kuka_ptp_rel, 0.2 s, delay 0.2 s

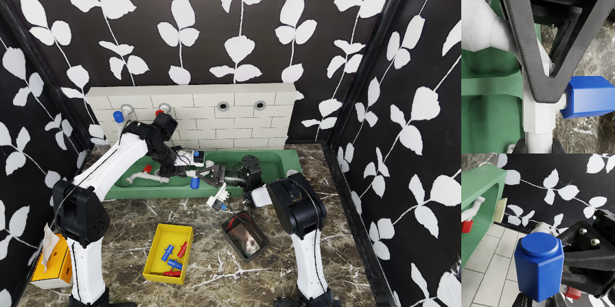R joints 25 121 61 61 -60 -110, 392 26 185, 13 99 2, -36 3 93, 21. L joints -24 116 113 -71 17 69, 396 81 193, 13 -38 -92, -99 4 -16, 18. Camera -143 -71 889, 67 -1 -74, -1 -100 0

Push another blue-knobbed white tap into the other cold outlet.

R: PTP_REL {A1 -0.01, A2 0.06, A3 -0.04, A4 0.12, A5 -0.05, A6 0.00}
R: GRIP(0.0)
L: GRIP(40.2)
